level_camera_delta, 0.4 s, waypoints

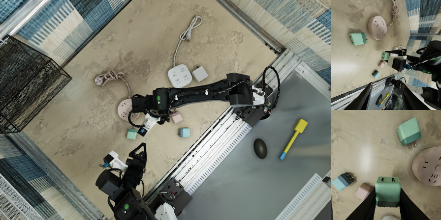R -45 937 43, -13 96 -25, -82 4 56, 39. L -88 832 -89, 27 61 74, 14 -79 60, 57. Camera 1011, 0 100 8, 100 0 0

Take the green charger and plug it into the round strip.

R488430444446473516461 L507500507502497494499
